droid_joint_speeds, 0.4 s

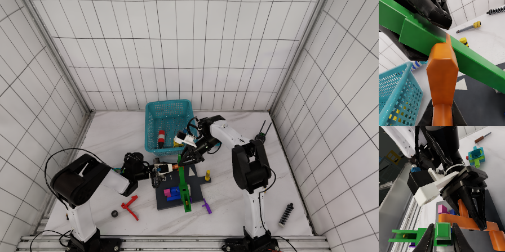R joints 22 120 98 -80 -64 -70, 288 -27 168, -43 80 -43, 84 18 -51, 22. L joints -30 108 32 60 40 40, 306 4 92, 32 -92 -22, -87 -18 -46, 16. Camera -123 -60 886, 65 0 -76, 0 -100 0

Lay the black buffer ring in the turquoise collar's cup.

[0.00, -0.01, 0.00, 0.00, 0.01, 0.02, 0.77, 0.04, 0.01, -0.03, -0.01, 0.00, 0.01, 0.70]
